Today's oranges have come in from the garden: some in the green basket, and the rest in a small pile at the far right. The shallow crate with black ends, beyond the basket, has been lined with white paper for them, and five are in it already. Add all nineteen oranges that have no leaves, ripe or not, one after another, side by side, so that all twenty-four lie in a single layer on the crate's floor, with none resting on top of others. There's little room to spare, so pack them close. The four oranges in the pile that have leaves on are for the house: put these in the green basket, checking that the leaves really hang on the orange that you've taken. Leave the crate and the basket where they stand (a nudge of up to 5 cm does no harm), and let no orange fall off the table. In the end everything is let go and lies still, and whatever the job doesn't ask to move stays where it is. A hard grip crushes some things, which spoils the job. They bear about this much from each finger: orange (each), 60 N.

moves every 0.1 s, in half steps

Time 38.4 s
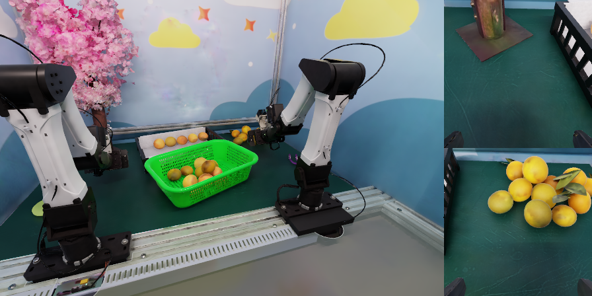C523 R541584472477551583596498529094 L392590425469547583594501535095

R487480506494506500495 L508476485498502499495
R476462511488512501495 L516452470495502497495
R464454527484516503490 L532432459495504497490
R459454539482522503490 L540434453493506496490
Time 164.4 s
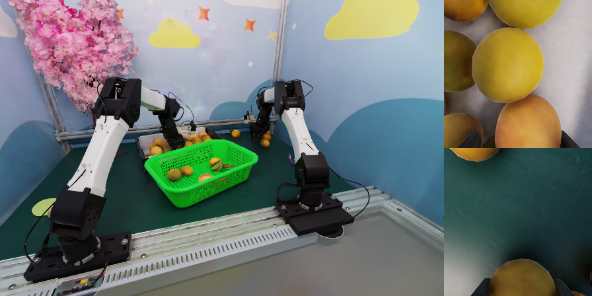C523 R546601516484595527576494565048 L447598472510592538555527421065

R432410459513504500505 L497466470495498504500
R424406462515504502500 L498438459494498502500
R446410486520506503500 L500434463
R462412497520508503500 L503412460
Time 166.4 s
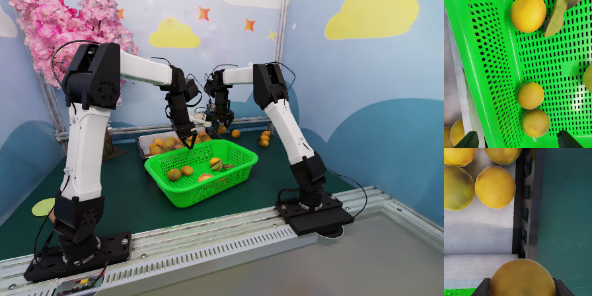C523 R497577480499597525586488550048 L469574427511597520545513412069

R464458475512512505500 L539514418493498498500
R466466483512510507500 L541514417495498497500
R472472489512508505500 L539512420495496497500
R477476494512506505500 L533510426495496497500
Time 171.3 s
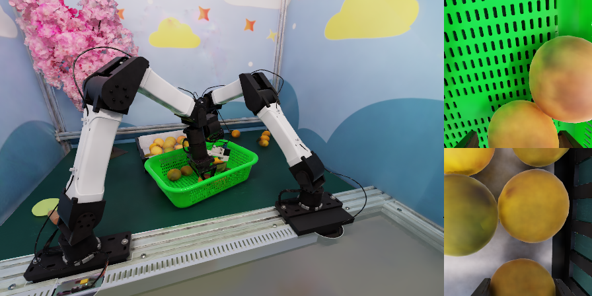C523 R487598481500595532589485544048 L485599406514599498550491414069

R512530513 L508520498495498497495
R511526509498498501514 L507520496495498497490
R506522507496498501510 L505520496493500498490
R505520503496498501505 L505518496496500499490
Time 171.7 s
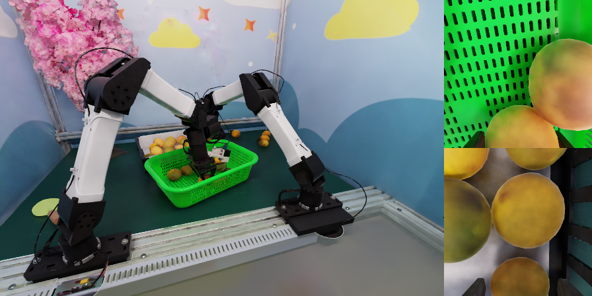C523 R488599482500595532589485544059 L486601405515599497550490414056

R504518501 L503510497496500499490
R504504499 L501484502499500498490
R503490495 L499462504500500500490
R503460489 L495430506500500500490
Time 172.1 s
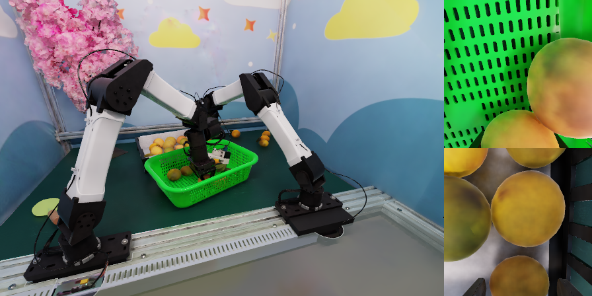C523 R488599481501595531589485544059 L486601405514599495550489414050

R499428484 L495396510501500498495
R514404490497510505500 L483380520504492499495
R532390495498522509500 L466370527506484500495
R557406504499532511500 L448378536507476502505
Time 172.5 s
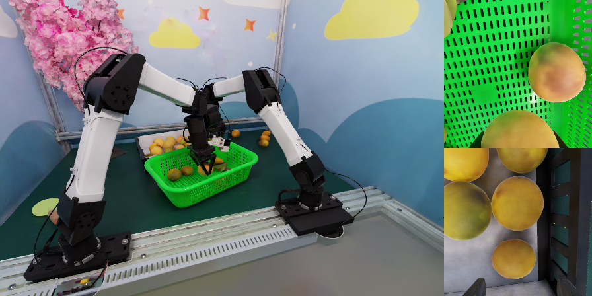C523 R489588480501595531591486540059 L485589408515599496553488416050

R576430511497536511500 L437390541507470504500
R595458525497542511508 L432406545508468506500
R598478528495546512508 L430414547508466506500
R595490525495546512505 L431418549510464507500
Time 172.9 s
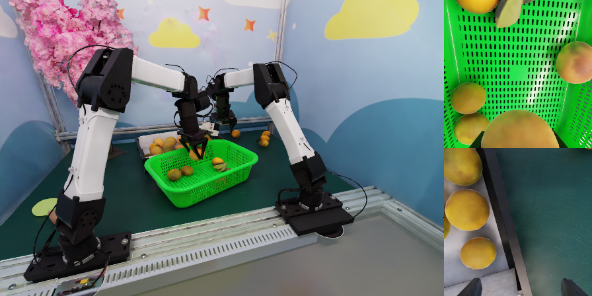C523 R503580486503595532597490520066 L477578417514599500566490426050

R586494523496548514500 L430422554510462507500
R582494524498548515500 L428430554510462507500
R583492528499550517500 L426438555509460508500
R584492530501550516500 L426452555507460508500
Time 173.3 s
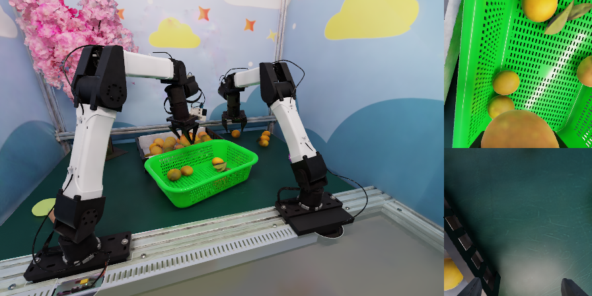C523 R516581491507595529600494496066 L467569426513599507580494440050

R584492532503552516500 L426462555505458509500
R582494530503552516500 L425470557504460507500
R580494531503550516500 L424472560506460507500
R580496533504550515500 L422482560508460506500
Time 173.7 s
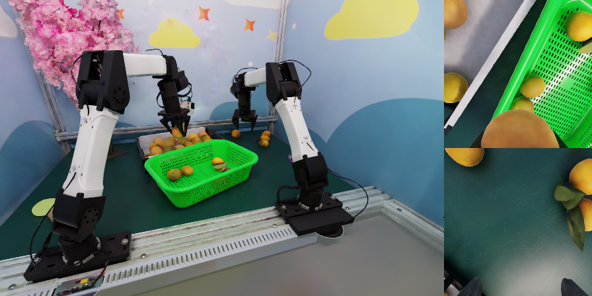C523 R530581496510595528596499470066 L457566436510599511590496457050

R581496537504548515500 L424492560508460506500
R580498539504546515500 L427508559508464506500
R576502538504544515500 L434518559509466504500
R553514526501532510500 L453512545509476504500
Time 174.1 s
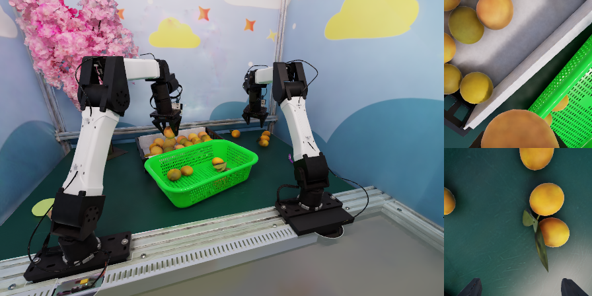C523 R544577502511594531586507449066 L448569443507599513596496474050

R545526518496526509500 L462512542511480503500
R538528516496520507500 L469516536511484503500
R539524518496518507500 L468520534509484504500
R536520517496516507500 L469524530507486504500
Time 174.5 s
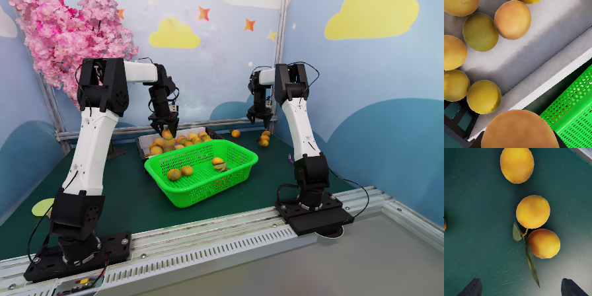C523 R549579504512594531580509441066 L445573447507598516598496481050

R530518510495514506500 L472512527508488506500
R525520507495510506500 L475508522508492506500
R518522505495508506500 L480504518508494506500
R519522507495508506500 L480504516506494505500
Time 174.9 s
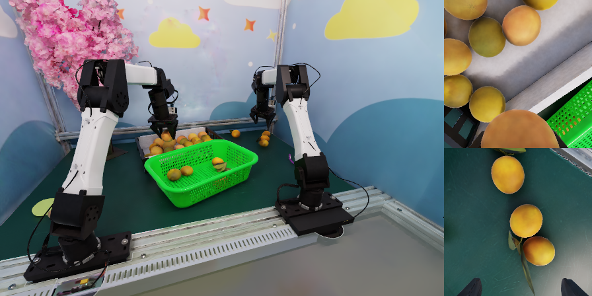C523 R553578506512595530577510437066 L443575449506598517599496484050

R523522508495508506500 L477502515506494505500
R524520510495508506500 L477502515506494505500
R523520508495508504500 L477504515506494505500
R517522508497506503500 L481504512506494505500
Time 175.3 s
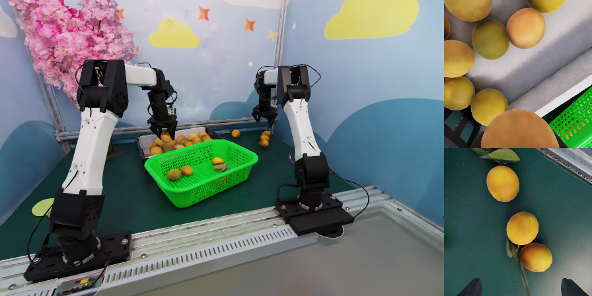C523 R555578507512594530575511435066 L442576450506598518599496485050

R511522503495504504500 L482500511506496505500
R508524500495504504500 L484498511504496505500
R508522500495504504500 L484492511506496505500
R508522500495504504500 L484492511506496505500
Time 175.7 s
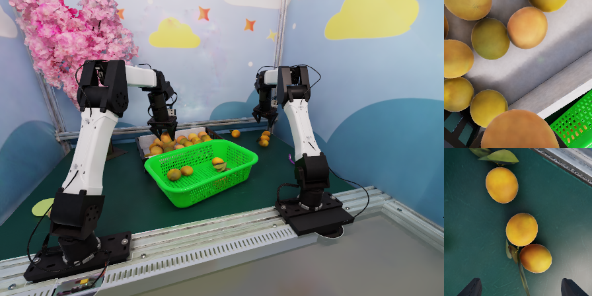C523 R556578507512595530575511435066 L442577450506598518599496486050

R508522500495502504500 L484492511506496505500
R506520500 L484492509506498505500
R502514501 L490492507504498505500
R498506501 L495492506
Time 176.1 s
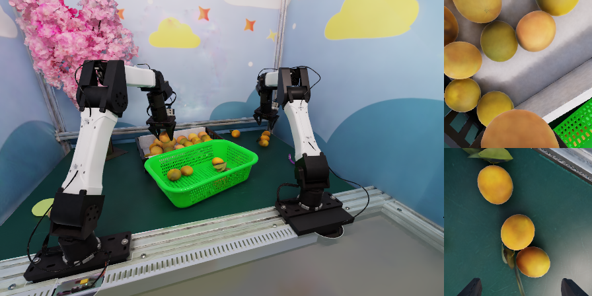C523 R557581507512595528574510433066 L440577451504598519599499487050

L499492502
R498496501 L502492501
R498496501 L502494501
R498496501 L502494501
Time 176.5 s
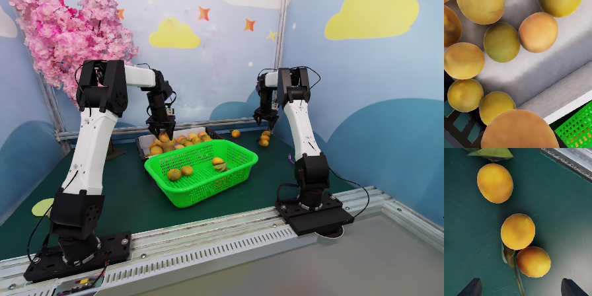C523 R557582507511595527574510433066 L440577451503598520599499488050

R498496501 L502496499
R498496501
R498496501
R500496500
R501496502
hold
R503522512501496498500 L512522513495490497500
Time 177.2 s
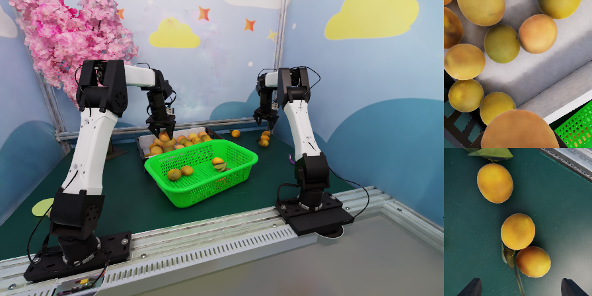C523 R557582507511595528574510433066 L440576451503598520599499488050

R509550522501492496500 L525544528491480496500
R510570528499488496500 L529570535486468494500
R512590526496486495500 L533592526480462495500
R515600523494490495500 L523590506480464495500
